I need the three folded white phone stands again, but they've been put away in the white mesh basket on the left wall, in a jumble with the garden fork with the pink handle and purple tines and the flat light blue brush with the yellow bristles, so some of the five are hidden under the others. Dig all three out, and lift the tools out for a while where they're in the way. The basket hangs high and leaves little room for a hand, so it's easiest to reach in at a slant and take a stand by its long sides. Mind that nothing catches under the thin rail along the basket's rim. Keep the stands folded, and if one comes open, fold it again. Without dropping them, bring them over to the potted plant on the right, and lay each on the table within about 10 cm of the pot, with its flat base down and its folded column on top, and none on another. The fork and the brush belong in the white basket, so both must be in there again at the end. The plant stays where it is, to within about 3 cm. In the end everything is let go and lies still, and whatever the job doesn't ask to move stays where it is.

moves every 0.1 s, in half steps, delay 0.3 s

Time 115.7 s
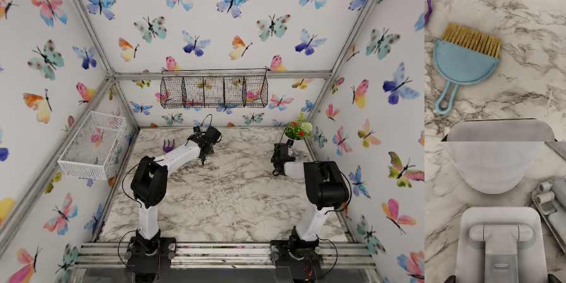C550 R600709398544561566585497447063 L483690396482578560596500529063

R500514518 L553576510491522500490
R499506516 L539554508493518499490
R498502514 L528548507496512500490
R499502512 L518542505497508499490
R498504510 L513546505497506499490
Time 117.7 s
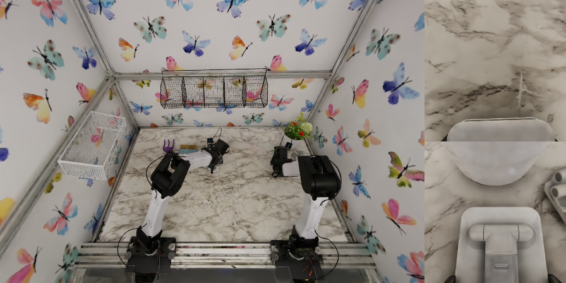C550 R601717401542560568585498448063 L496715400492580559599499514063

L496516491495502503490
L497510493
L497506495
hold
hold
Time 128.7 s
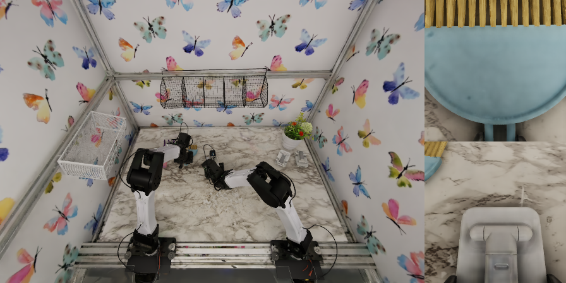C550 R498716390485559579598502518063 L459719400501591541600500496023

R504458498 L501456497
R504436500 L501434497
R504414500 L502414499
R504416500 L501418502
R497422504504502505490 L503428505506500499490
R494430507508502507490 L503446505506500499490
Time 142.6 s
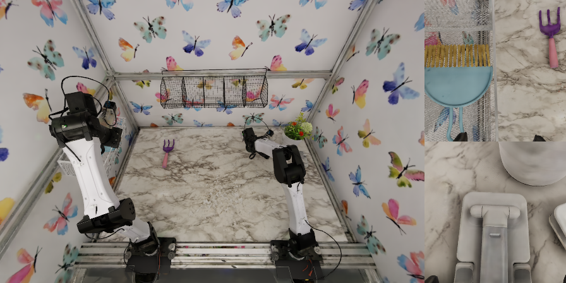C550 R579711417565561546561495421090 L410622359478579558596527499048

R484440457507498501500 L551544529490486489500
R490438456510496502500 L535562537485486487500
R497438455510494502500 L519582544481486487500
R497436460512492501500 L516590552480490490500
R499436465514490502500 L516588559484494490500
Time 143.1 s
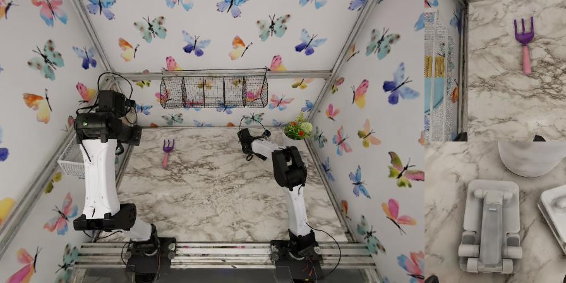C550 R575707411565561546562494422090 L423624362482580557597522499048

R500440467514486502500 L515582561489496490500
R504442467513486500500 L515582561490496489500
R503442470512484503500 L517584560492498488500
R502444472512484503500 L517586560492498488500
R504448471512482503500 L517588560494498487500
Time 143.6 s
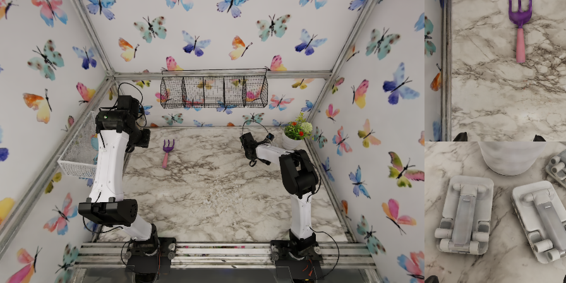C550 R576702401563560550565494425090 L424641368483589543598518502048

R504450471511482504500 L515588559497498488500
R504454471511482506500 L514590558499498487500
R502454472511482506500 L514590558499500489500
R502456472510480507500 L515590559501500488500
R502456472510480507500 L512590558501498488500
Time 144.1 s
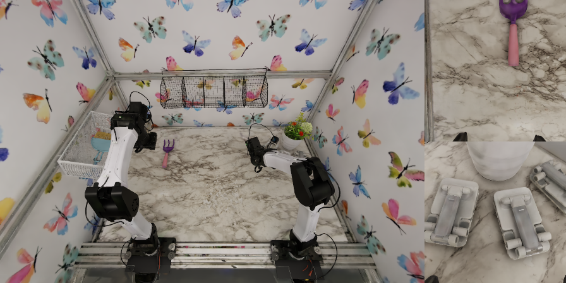C550 R580696393560557556571493430090 L426657376488592536599513501048

R504458471510482507500 L511592557501498488500
R506458471510482507500 L508592556502498490500
R505460469510482507500 L508592554502498490500
R504462471509482505500 L507588552500498491500
R502466477509482505500 L507578548500498491500
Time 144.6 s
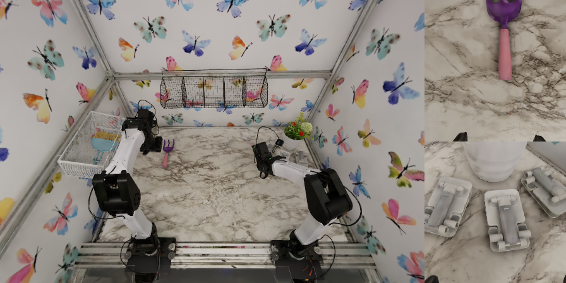C550 R582691384555556562578494437090 L428674385493594534600508500048

R500470482509484505500 L507570539501496493500
R498476490507488506500 L507552525501496493500
R495476494508488507500 L505546520501496493500
R496478495508490507500 L507542519499498494500
R497478493508490507500 L506546517497498495500
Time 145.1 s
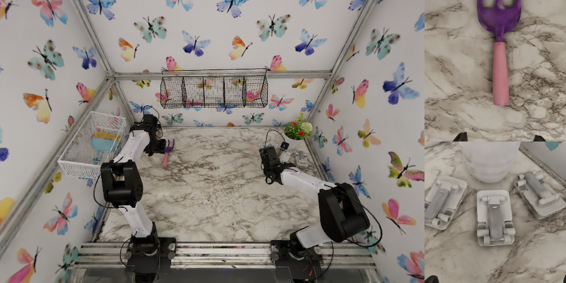C550 R585688378551555566581494442090 L428686391495594533600505500048

R497478493508490507500 L506548513496498495500
R495478494510490507500 L505546511496498495500
R496478495510492507500 L506544508496498495500
R494478496510492507500 L506544508496498495500
R495478498508492507500 L505544506496498495500
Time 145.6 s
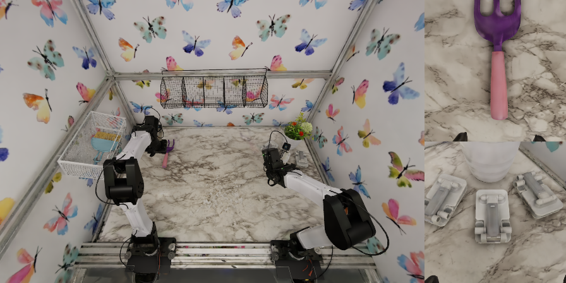C550 R586687376549556567583494445090 L428690394496594534600504500048

R495480498508492507500 L504540505496498495500
R494482501508494507500 L505534502496498495500
R493486499507494506500 L504530500496498495500
R492486502507494506500 L504528498496498495500
R492486502507494506500 L505530497496498495500
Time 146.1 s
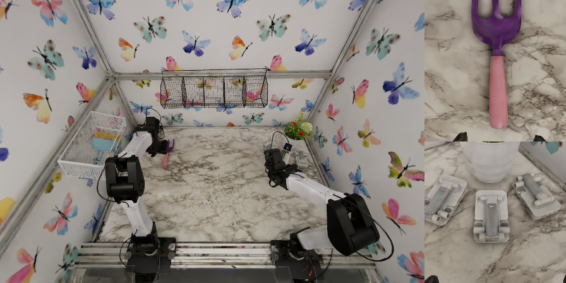C550 R586686375548555569584495446090 L429692396497594534600503500048

R493484503507494506500 L503530496496498495500
R495488503506496504500 L503526496496498495500
R496496502 L502514499
L503504501
hold
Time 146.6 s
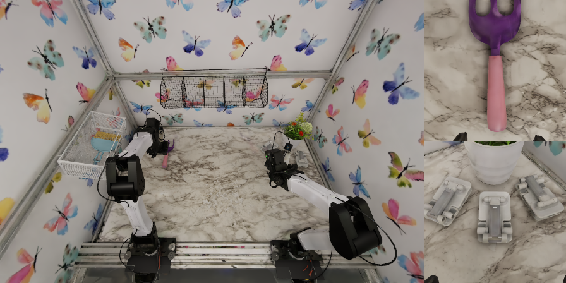C550 R585684375545554571585498448090 L429695396498594533600502500048

hold
hold
hold
L499522516
L497544530
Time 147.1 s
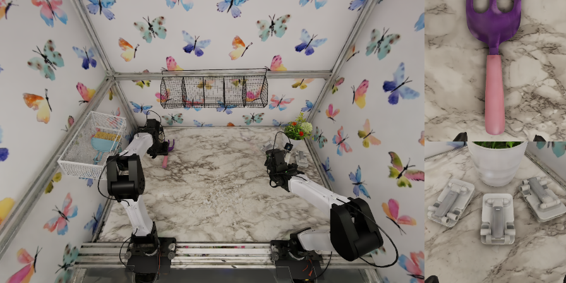C550 R585684375544554572586499448090 L429696396499594533600501501048

L495566546498500501500
L495568551
L495538546
L495518546510500502500
L495508546512500501500
L494514545510500502500
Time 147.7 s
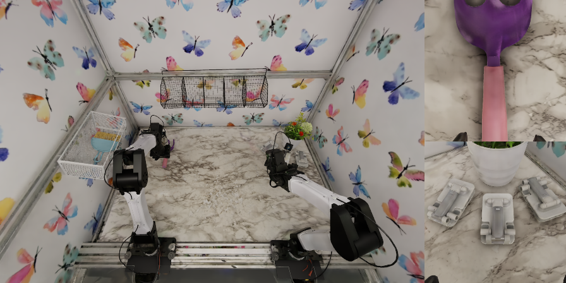C550 R585684375544554572586499448090 L429709399499596528600500501048

L494516534505500502500
L495512527
L494506525
L494504525507500501500
L496506524507500501500
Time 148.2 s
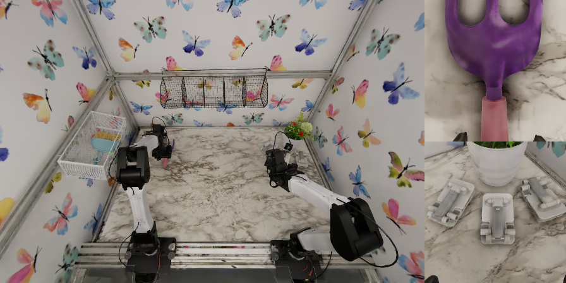C550 R585684375544554572586499448090 L429716404499596529600500501048

L495508522
L496512520
L496510515
L495506513
L496500511
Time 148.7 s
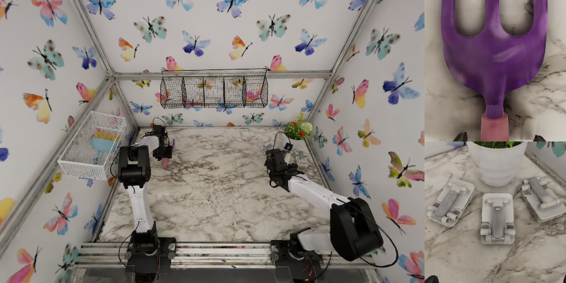C550 R585684375544554572586499448090 L429717406499595531600501501048

L495498509
L495498509
L497498508
L497498508
L497496508
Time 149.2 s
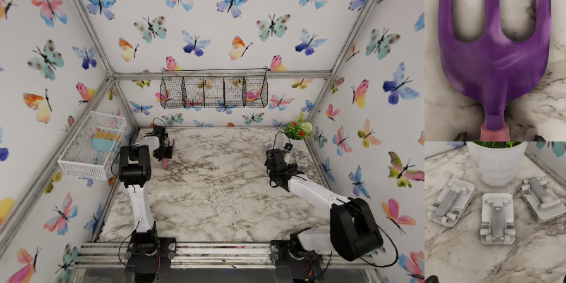C550 R585684375544554572586499448090 L429719407499595531600501501048

L498496505
L499496503
hold
hold
hold
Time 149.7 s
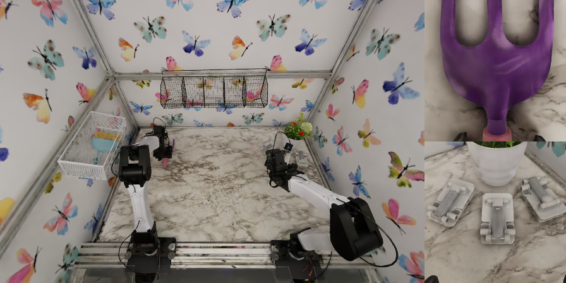C550 R585684375544554572586499448090 L428719408499595532600501501048

L500498500501500502460
L500498500500500500460
L500498500500500500473
L500500500500500500482
L500500500500500500482
L500498500500500500482
L500476500
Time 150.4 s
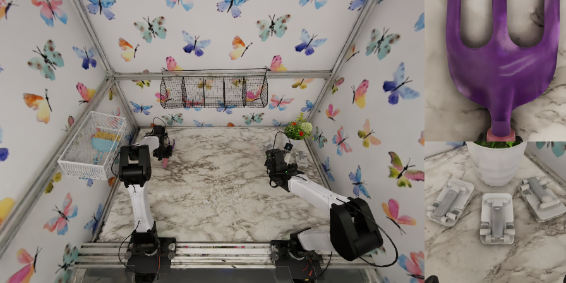C550 R585684375544554572586499448090 L428719408499595532600501502018

L500454500
L500434500
L500422496
L502436490
L500452487
L500466487
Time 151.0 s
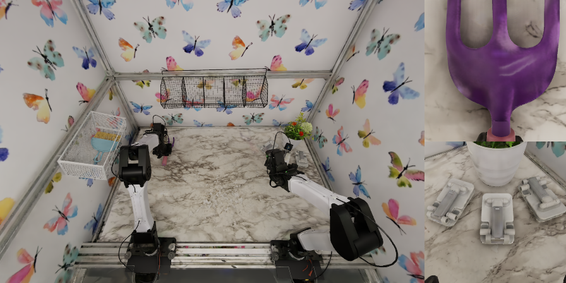C550 R585684375544554572586499448090 L428715409499595532600501502018

L502472490
L501470493
L500470496
L501472497
L500480500
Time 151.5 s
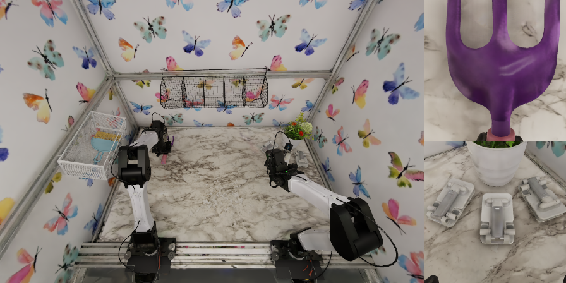C550 R585684375544554572586499448090 L428711408499595530600501502018

L500492500
hold
L500504500
L500504500
hold
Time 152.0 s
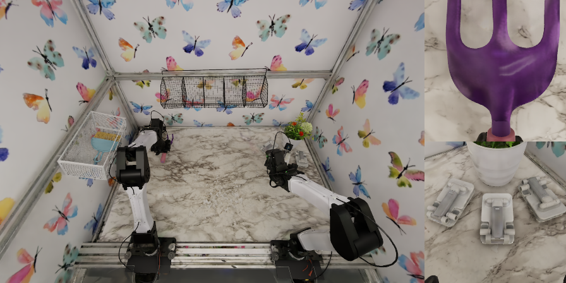C550 R585684375544554572586499448090 L428707408499595532600501502019

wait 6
L503462479499500503490
L507420459500500504490
L510382440502500508490
L510356431504500509490
L512358426501500511490
L513372423496500511490
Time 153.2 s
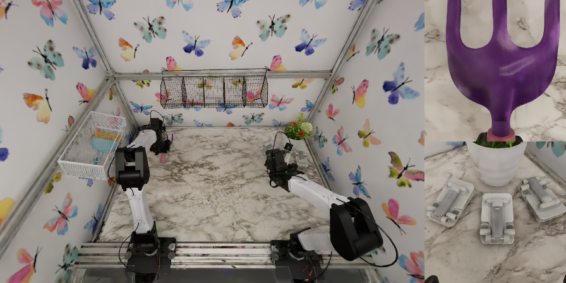C550 R585684375544554572586499448090 L428702405498595531600501502019

L512382422492498511490
L509386416489498510490
L508384414492496511490
L507382411494496511490
L505382407499498512490
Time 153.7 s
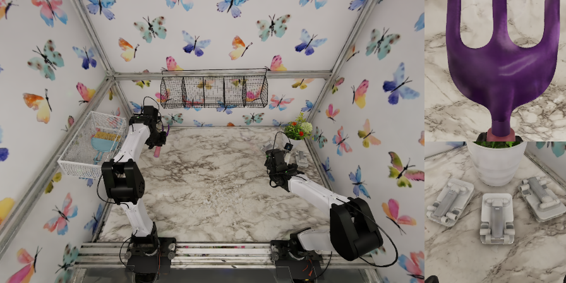C550 R585684375544554572586499448090 L430670394493593537600507501019

L503382408501498513490
L499384408509498514490
L496386411516498515490
L489390410524500518490
L484386415531500519490
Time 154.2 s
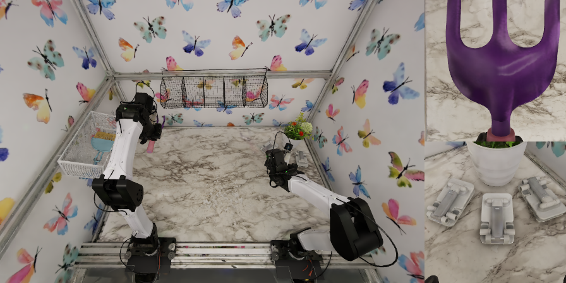C550 R585684375544554572586499448090 L432644381489589544599512501019

L461404432528500522490
L442422448523500525490
L425458471509500524490
L412480486499498522490
L412492495496500520490
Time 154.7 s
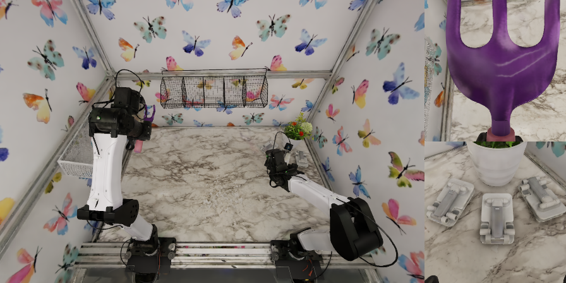C550 R585684375544554572586499448090 L429622366483578560598519504019

L418496499494504516490
L423502505491506513490
L423502510493508512490
L424510511489510510490
L424518511486510509490
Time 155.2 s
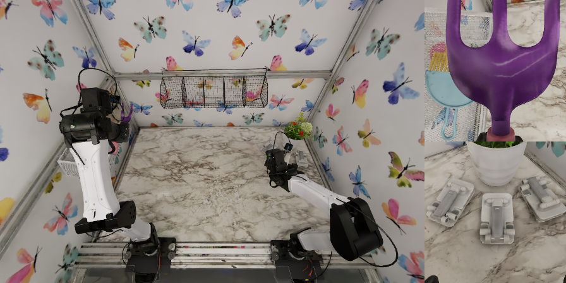C550 R585684375544554572586498448090 L409616360468574560594531512019

L432534514483510506490
L439552515477512502490
L450570517472510498490
L454584519471510494490
L463592520472508491490
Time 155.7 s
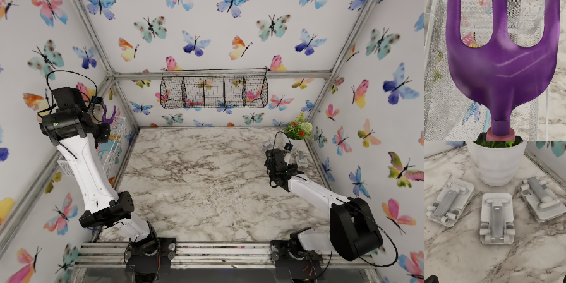C550 R585684375544554572586498448090 L394618359464576555593536511019

L465582519479506492490
L472558520487504495490
L475548523492502497490
L479542521493502499490
L480546518493500499490
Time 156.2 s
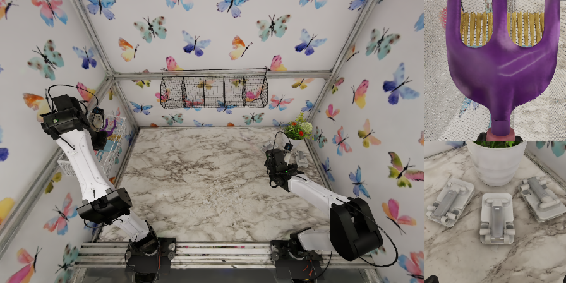C550 R585684375544554572586498448090 L386633358470587540595532502019

L481536516
L483530515496500502490
L484524512497498504490
L485524509
L486524509497498504490
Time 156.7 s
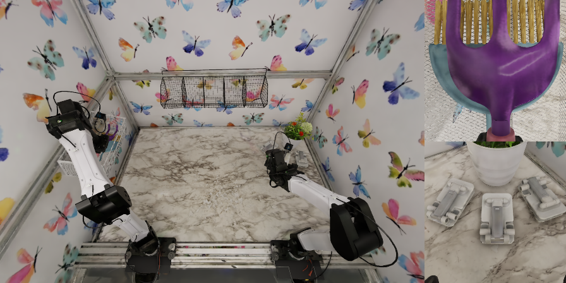C550 R585684375544554572586498448090 L385639360471589536595530501019

L486522507497498504490
L487512506
L491510504
L493506503
L495504503
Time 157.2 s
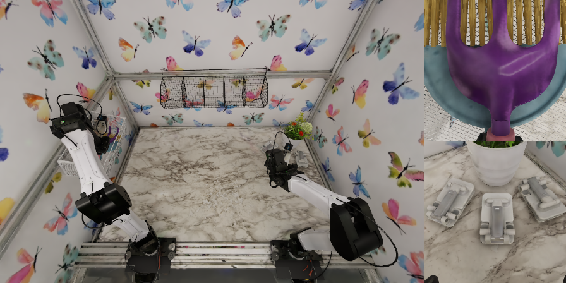C550 R585684375544554572586498448090 L383644361471590534595530501019

L495502503
L495502503
L496502502
hold
hold
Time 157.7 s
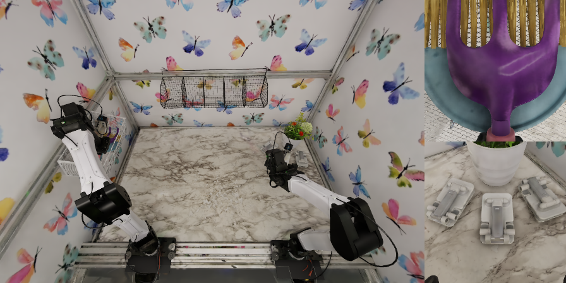C550 R585684375544554572586498448090 L382644361471589534595531501019

hold
hold
hold
hold
L500500500500500500517
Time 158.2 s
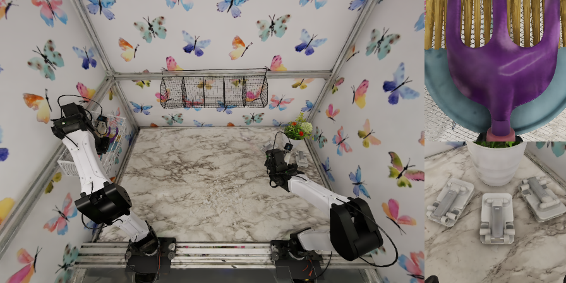C550 R585684375544554572586498448090 L382644362470589534595532501019

L500500500500500500517
L500500500500500500515
hold
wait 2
L507480492502502499500
L513460485506506499500
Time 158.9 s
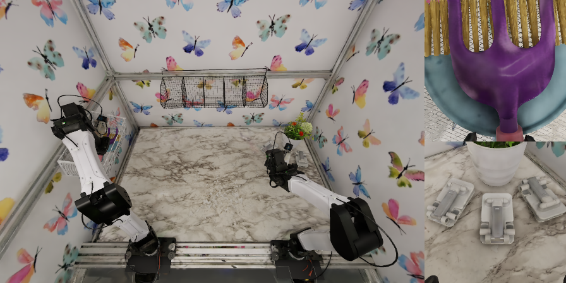C550 R585684375544554572586498448090 L382644362470589534595532501034

L525430473512506503500
L534410460518506505500
L552400440523506511500
L561396427527504516500
L547432445519502511500
L528466471509502505500
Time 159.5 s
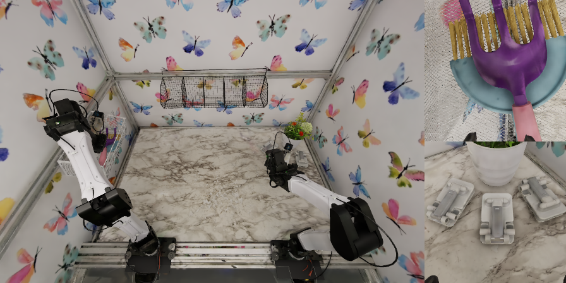C550 R585684375544554572586498448090 L384634358466585541593536503034

L507502501
L498518514493502494500
L500516513493502494500
L501512511496502495500
L501508506
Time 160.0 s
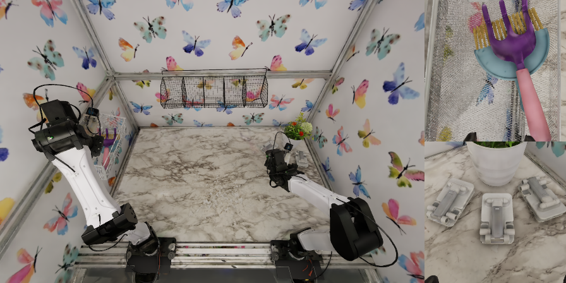C550 R585684375544554572586498448090 L390621349460576551590543507034

hold
hold
hold
hold
hold
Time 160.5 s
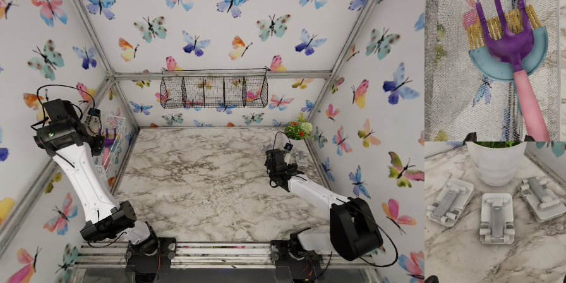C550 R585684375544554572586498448090 L390623350461578550591542506034

hold
hold
hold
hold
hold
hold
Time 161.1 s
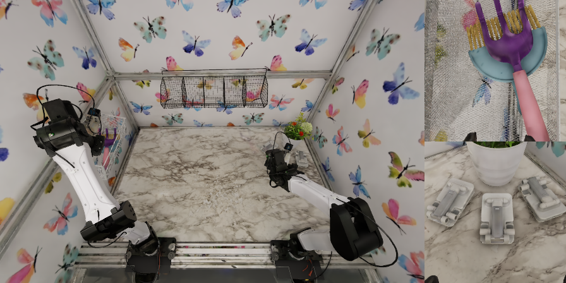C550 R585684375544554572586498448090 L390623350462578550591541506034

hold
hold
hold
hold
hold
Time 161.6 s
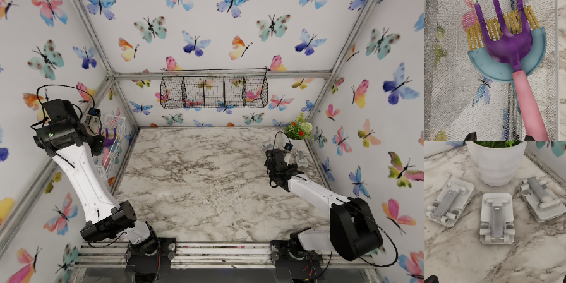C550 R585684375544554572586498448090 L391623350462578550591541505034

done
